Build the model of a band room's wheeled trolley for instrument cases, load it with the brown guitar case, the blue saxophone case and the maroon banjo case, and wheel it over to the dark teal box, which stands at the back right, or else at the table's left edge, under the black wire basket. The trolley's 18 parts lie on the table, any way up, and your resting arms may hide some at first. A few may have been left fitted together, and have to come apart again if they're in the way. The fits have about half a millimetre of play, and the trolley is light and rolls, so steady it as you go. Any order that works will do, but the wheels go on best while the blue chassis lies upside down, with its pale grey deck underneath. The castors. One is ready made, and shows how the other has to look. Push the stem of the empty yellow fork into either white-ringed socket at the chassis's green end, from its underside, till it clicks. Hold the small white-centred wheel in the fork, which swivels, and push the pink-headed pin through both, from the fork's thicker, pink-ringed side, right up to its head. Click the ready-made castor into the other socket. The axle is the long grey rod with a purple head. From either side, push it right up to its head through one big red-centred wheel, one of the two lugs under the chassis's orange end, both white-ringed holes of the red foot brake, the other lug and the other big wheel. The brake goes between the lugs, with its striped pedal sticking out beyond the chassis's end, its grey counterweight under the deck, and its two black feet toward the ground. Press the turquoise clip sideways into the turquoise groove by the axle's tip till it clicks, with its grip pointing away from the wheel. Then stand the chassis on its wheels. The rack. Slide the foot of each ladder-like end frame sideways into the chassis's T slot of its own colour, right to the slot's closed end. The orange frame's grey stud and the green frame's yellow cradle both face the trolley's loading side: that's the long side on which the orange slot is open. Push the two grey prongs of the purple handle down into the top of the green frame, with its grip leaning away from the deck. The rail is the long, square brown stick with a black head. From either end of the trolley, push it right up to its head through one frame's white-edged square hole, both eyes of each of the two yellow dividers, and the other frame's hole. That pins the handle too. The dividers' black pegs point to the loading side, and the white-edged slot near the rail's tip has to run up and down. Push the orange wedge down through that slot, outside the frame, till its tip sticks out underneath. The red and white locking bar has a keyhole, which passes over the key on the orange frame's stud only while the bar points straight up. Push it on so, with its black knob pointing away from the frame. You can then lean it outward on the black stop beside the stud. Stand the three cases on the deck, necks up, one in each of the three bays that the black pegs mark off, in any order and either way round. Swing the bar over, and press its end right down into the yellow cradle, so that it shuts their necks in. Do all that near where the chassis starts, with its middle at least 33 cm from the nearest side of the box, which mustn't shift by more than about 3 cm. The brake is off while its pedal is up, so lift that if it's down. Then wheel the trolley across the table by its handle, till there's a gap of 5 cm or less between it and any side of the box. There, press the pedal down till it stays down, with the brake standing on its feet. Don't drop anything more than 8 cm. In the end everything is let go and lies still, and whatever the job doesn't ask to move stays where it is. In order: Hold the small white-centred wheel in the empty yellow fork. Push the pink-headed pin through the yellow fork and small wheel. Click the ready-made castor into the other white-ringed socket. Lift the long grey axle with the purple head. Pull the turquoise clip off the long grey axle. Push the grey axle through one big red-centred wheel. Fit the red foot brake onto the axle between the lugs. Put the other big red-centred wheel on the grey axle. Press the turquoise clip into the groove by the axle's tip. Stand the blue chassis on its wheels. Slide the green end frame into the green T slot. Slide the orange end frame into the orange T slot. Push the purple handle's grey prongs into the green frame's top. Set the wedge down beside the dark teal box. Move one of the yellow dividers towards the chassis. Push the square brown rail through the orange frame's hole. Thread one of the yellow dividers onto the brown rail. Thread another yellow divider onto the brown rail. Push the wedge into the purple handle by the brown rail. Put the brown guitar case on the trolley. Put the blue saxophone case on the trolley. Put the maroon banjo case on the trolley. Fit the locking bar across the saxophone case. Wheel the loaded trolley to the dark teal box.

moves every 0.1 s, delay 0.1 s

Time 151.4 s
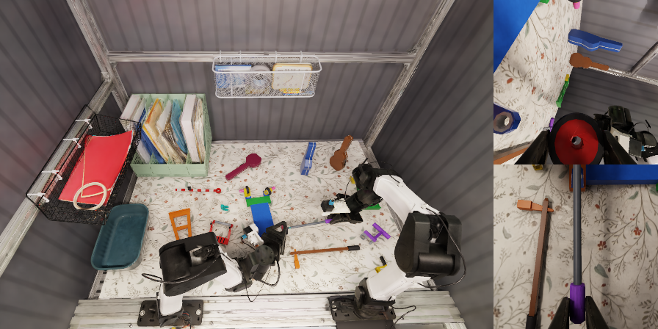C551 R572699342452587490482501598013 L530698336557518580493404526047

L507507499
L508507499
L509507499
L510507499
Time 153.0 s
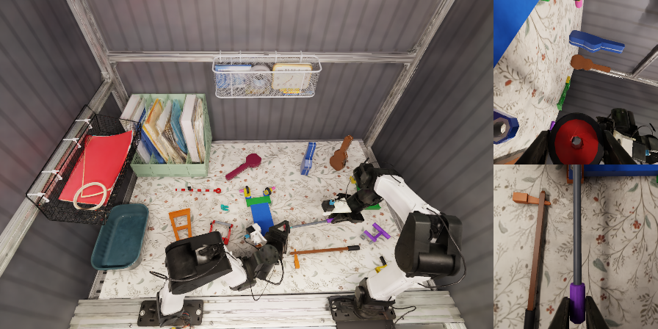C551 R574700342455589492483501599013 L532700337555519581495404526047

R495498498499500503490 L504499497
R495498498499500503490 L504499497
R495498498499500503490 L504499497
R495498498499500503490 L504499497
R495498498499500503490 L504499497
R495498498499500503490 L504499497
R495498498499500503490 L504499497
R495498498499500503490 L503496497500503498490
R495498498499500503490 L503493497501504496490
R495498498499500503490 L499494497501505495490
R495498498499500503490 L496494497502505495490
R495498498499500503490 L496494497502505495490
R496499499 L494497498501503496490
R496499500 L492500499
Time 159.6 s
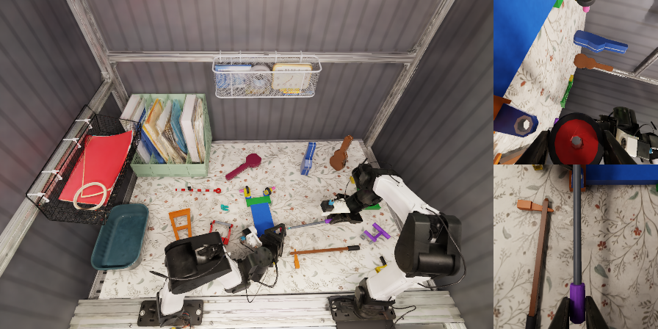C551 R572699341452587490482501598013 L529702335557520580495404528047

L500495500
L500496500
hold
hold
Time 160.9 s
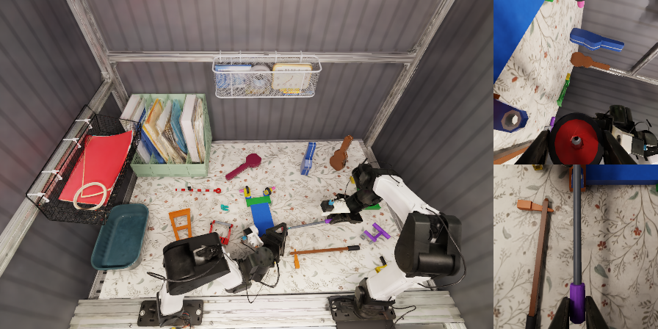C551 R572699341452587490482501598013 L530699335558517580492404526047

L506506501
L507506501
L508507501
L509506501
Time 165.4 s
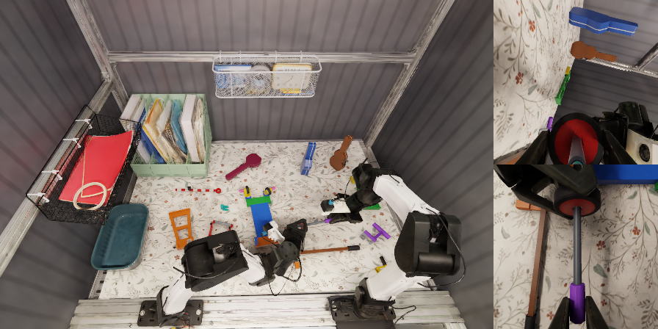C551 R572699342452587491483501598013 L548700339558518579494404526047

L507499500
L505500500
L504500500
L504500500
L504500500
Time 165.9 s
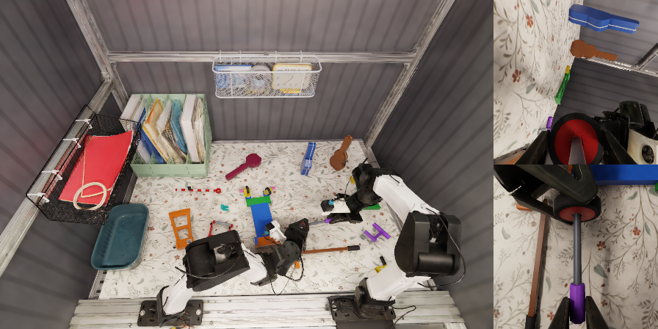C551 R572699342452587490483501598013 L549700339559518579494404526047

L503500499
L502500499
hold
hold
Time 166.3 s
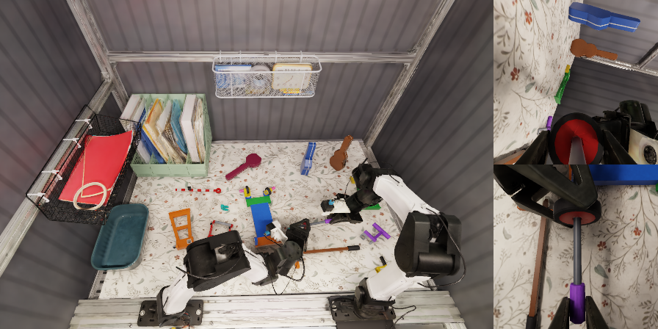C551 R572699342452587490483502598013 L550700339559518579494404526047

hold
hold
L500500500500500499524
L500500500500500499524
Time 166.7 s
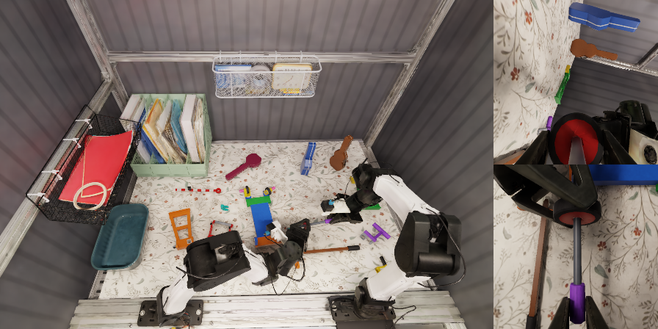C551 R572699342452587490482501598013 L550700339558518579494404526048

L500500500500500499521
L500495501
L500492501501500497500
L500492501501500497500
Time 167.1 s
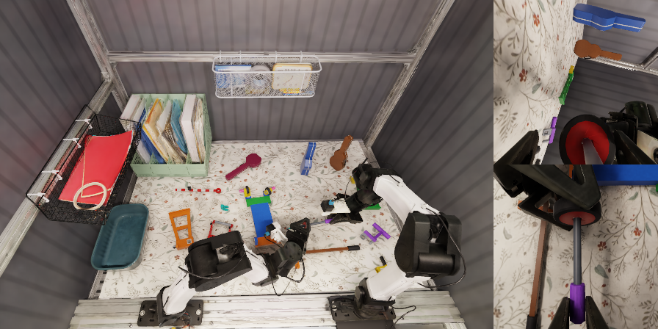C551 R572699341452587490482501598013 L550702338558520579497404527070

L494491496501499497500
L488489491501498497500
L480492482501498502500
L476491475500498505500
L475492475501498512500
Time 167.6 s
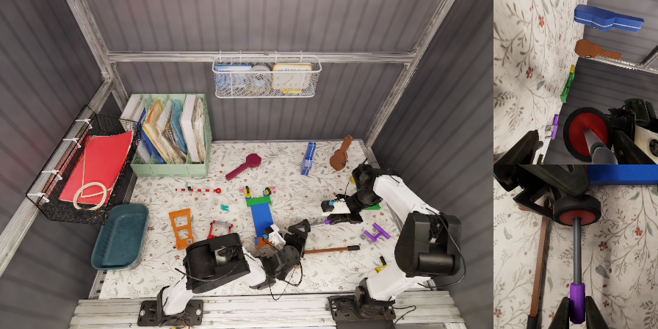C551 R572699341452587490482502598013 L548702334558520579498404527070

L476493477502498517500
L477491481503498523500
L476490481504498528500
L474488484506500530500
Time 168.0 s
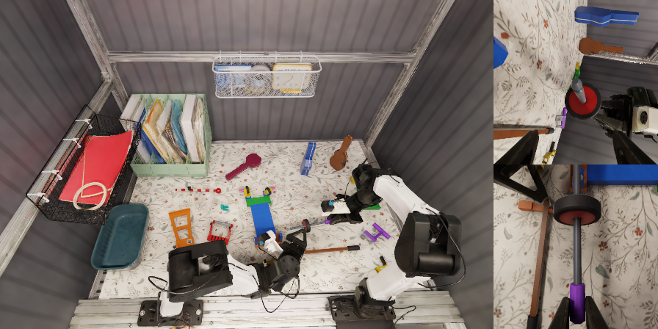C551 R572699341452587490482502598013 L543698326557527578511404525070

L473487487507502531500
L472490497506503531461
L471494504506504531461
L469500512505505531479
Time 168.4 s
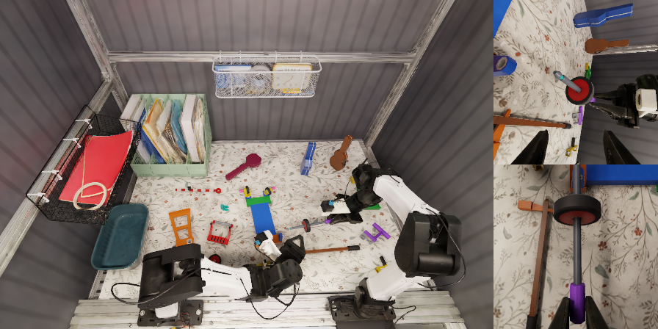C551 R572699341452587490482501598013 L538694321552536577535408519041

L466504518503506531500
L464506521502506531500
L463507518500508530500
L462508513499509530500
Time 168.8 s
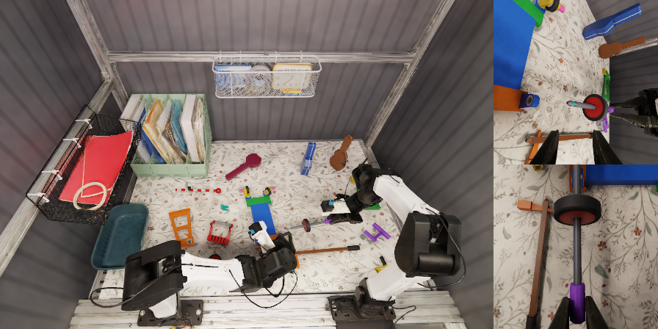C551 R572699341452587490482501598013 L527695327543549576562423514031

L460508511497510530500
L456509508496511530500
L453510506495512531500
L450510502493513530500
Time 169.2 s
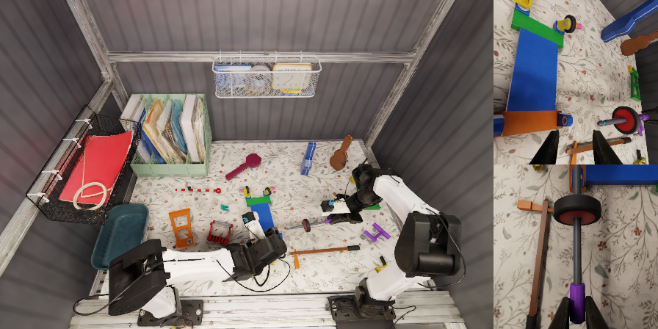C551 R572699341452587490482501598013 L515697332534561572581442511031

L448511499491513530500
L461509496493511522500
L461510492492511521500
L458509490491512521500
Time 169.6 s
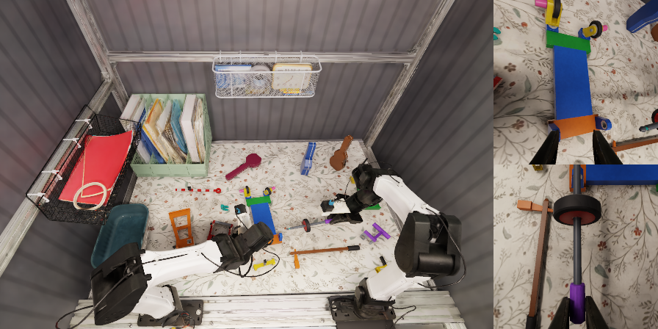C551 R572699341452587490482501598013 L505698333526571565592460506031

L462507492492509518500
L458507489490510518500
L456509484488512519500
L460508485489510517500
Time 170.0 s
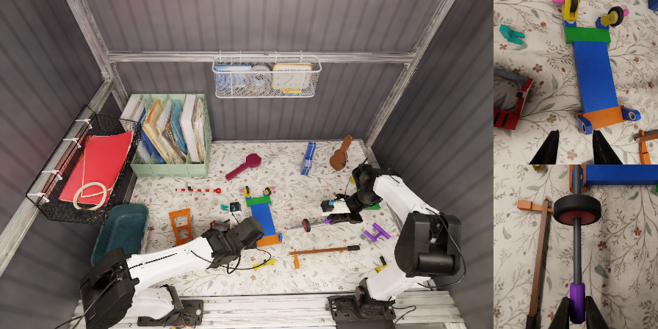C551 R572699341452587490482501598013 L495700332520580557597475501031

L459506484489512517500
L458507483488515517500
L455509492487517516500
L456511499486518514500
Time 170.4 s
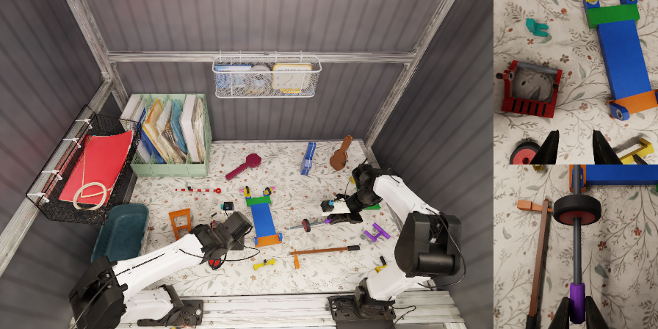C551 R572699341452587490482501598013 L483701330513587547599489493031

L461517506486518512500
L468519509487517510500
L477517509490516507500
L482511508492512504500
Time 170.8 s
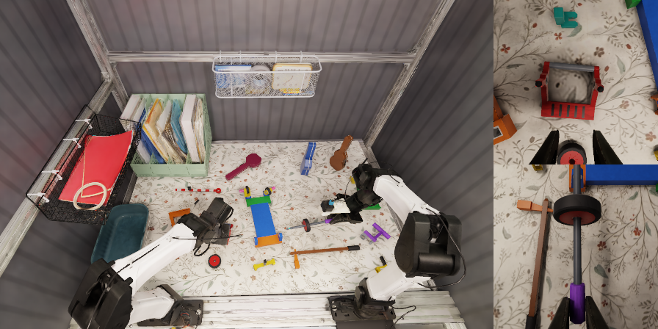C551 R572699342452587490482501598013 L469708334506594532598500482031

L486505508495508501500
L488503508497505500500
L489503506497503500500
L491502506
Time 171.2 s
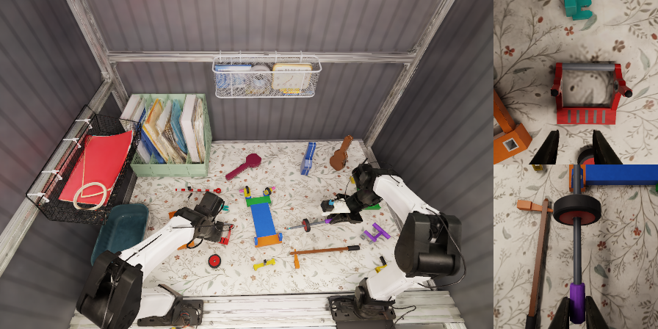C551 R572699342452587490482501598013 L464711336507596527597500477031

L492501505498501500500
L493500506
L493500506499500500500
L493500506
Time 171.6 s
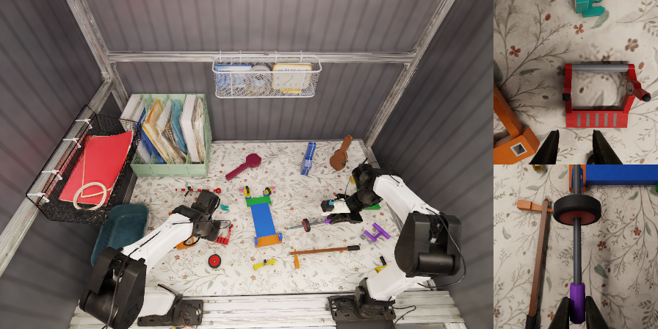C551 R572699342452587490482501598013 L462712337506597525597500477031

L494499505
L496497504
L498497503
L499497502
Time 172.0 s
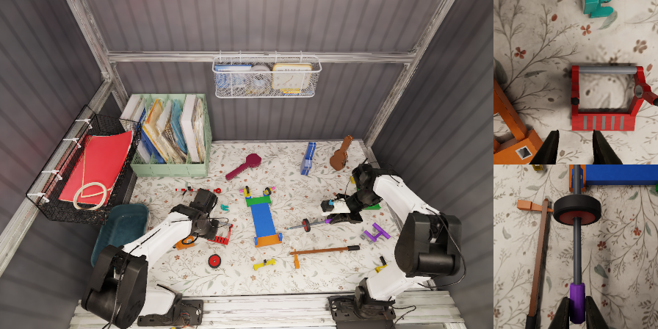C551 R572699342452587490482501598013 L460713338505597525597500477031

L499497502
L499497502
L499497501
L499498500
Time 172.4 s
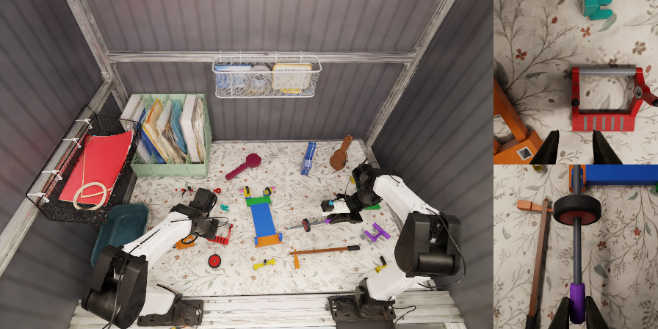C551 R572699342452587490482501598013 L460712339506597526597500477031

hold
hold
hold
hold
hold
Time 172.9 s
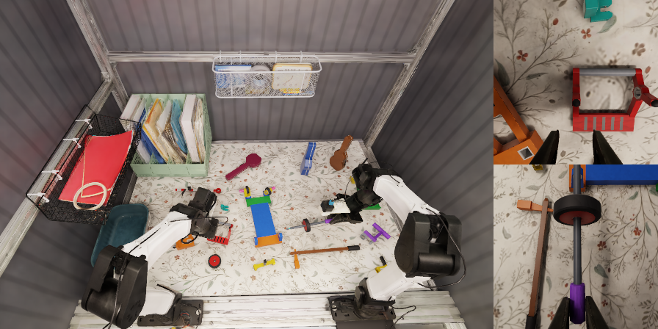C551 R572699342452587490482501598013 L460712339506597525597500477031

hold
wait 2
L502504507501499500500
L505508513503499499500
L505515514503500499500
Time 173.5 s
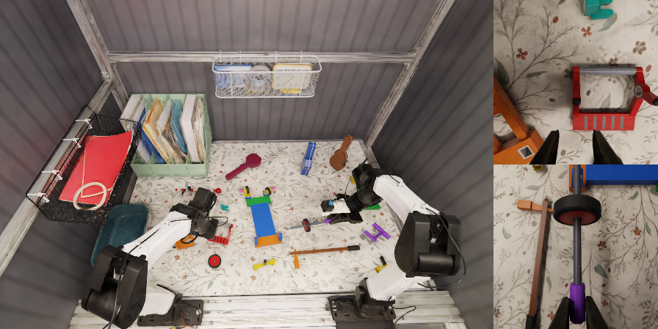C551 R572699342452587490482501598013 L460713339506597525597500477031

L504518513
L503518509
L501516504
L500517499499500501500
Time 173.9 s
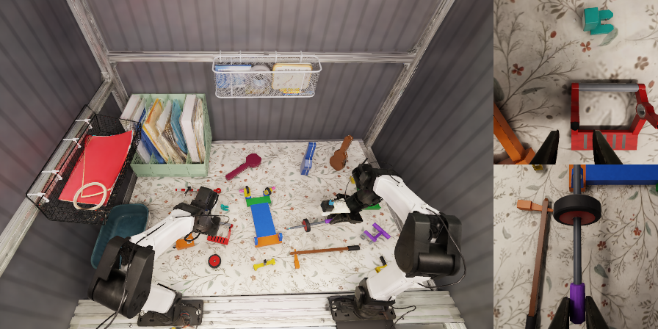C551 R572699342452587490482501598013 L462716343507596527597500477031

L499517497
L498518495497500501500
L498519494496500501500
L498518495497500501500
